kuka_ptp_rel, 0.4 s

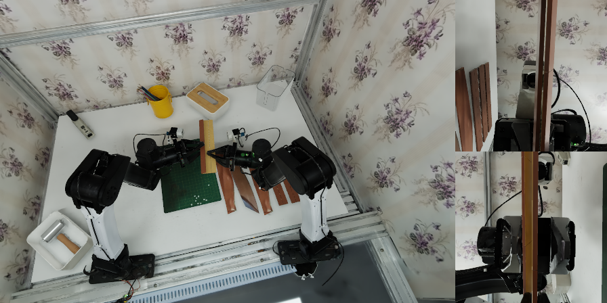R joints 24 118 38 79 -50 91, 331 -5 138, 26 97 -1, -1 0 -100, 2. L joints -19 119 44 72 55 -90, 364 28 135, 26 -96 -3, 5 -2 100, 28. Camera -96 -36 877, 50 -3 -86, -9 -100 -1

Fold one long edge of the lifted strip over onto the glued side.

R: PTP_REL {A1 0.13, A2 0.25, A3 -0.21, A4 1.02, A5 0.29, A6 0.16}
R: GRIP(0.0)
L: PTP_REL {A1 -0.07, A2 0.03, A3 -0.12, A4 0.70, A5 -0.07, A6 -0.23}
